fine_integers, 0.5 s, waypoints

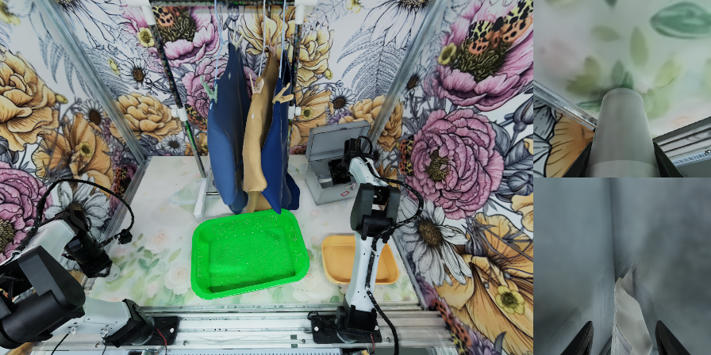R 565 -368 66, 48 12 -87, -85 -18 -49, 55. L 165 476 64, -13 11 -98, -64 -76 0, 48. Camera -64 -64 795, 65 -1 -76, -1 -100 0
56539,-36802,6590,-21032,16896,-4329,5530,16535,47593,6405,-28846,10529,2540,4818

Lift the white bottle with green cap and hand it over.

54890,-36794,11331,-20878,17087,-4248,5576,15928,46424,10916,-29303,10461,2981,462
